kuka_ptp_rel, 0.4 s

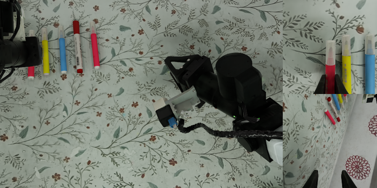R joints 21 86 38 14 -13 -97, 367 -116 125, 68 51 -52, 42 30 86, 36. L joints -10 127 92 -32 0 -6, 500 216 32, 39 -7 -92, -9 -100 4, 14. Camera 154 -6 750, 26 -5 -97, -17 -99 0

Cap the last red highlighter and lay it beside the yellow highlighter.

R: PTP_REL {A1 -0.04, A2 -0.11, A3 -0.15, A4 0.15, A5 0.37, A6 0.02}
R: GRIP(35.8)
L: PTP_REL {A1 0.04, A2 0.62, A3 -0.38, A4 0.99, A5 -0.32, A6 -0.22}
L: GRIP(0.0)
